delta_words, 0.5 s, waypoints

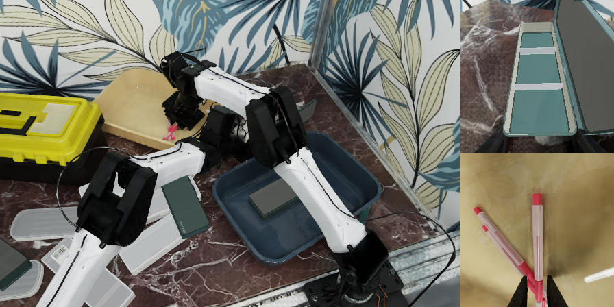R -150 679 670, -34 90 26, 76 43 -49, 21. L 77 691 612, 66 52 55, 65 -1 -76, 67. Camera 704, 0 77 64, 100 -1 0

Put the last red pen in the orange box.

R right 3 up 23 away 1 tipaway 1 tipleft 1 open 1 L right 0 ccw 1 close 4
